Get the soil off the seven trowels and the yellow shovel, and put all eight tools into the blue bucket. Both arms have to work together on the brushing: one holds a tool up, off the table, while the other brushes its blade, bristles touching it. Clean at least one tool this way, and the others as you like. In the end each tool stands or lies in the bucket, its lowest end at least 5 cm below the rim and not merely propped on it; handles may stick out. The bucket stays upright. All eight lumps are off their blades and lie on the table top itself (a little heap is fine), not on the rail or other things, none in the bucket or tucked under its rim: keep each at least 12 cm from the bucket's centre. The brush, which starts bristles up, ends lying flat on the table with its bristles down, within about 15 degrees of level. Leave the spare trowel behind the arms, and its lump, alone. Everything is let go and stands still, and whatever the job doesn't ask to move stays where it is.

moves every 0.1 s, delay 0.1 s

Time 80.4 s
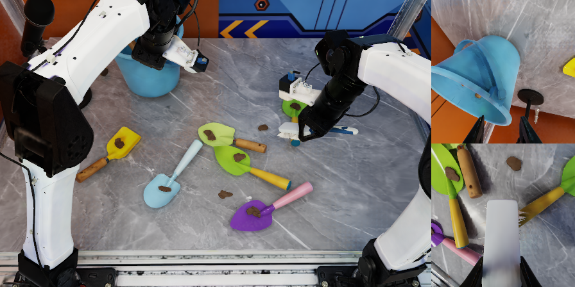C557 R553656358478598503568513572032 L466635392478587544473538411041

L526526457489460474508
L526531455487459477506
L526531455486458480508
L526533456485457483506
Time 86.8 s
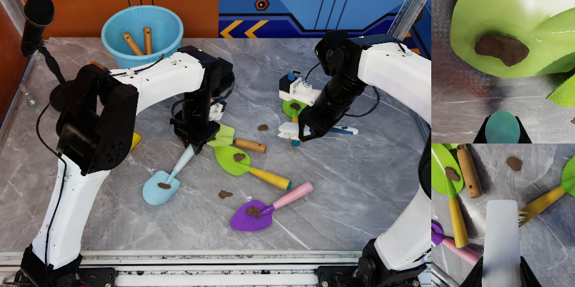C557 R553656358478598503568513572032 L487672360490598486582500443023

R492498495503495501490 L479457495509474507490
R484497490506491501490 L475464498513467508490
R466495478512481501490 L473472500517463508490
R450488472519473501490 L472478504519460508490
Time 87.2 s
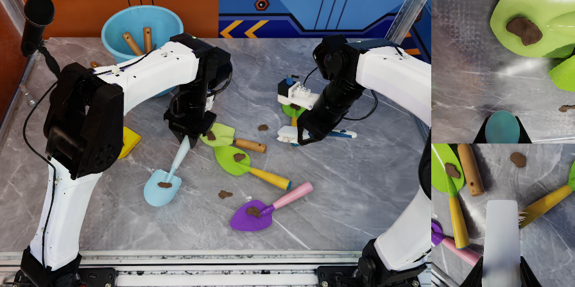C557 R550659354478598502564512576032 L482665356486598488593509465023

R440490469522468499490 L473481508521459507490
R439497472523468497490 L474481512522458506490
R440506476523470495490 L474481512524458505490
R440510477522472495490 L474482512525458504490
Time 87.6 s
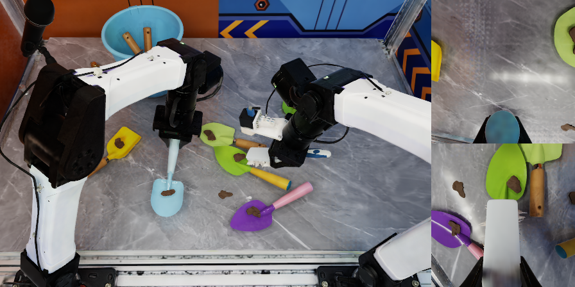C557 R529659339478597509532499595032 L474665356480598496598520504023

R442504482522474497490 L478492512522465502490
R444499487522476498490 L484502513519472501490
R459498496518484499490 L490505513515482500490
R473499502514490499490 L495502513512489500490
